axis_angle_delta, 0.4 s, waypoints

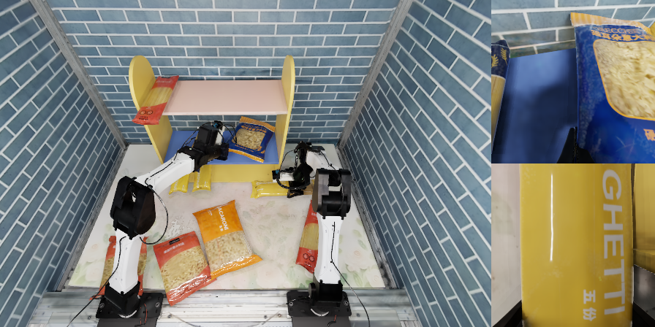R 453 -267 15, -2 33 -94, 100 1 -1, 78. L 552 21 176, 73 -33 -59, -32 -94 13, 0. Camera -123 -65 881, 64 -1 -77, -1 -100 0

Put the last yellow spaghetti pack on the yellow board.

right position: -2.9 0.0 2.2; rotation: -0.61 0.79 -0.06 2.7; gripper: 3.7
left position: -1.5 0.3 -0.7; rotation: 0.13 0.99 0.05 1.5
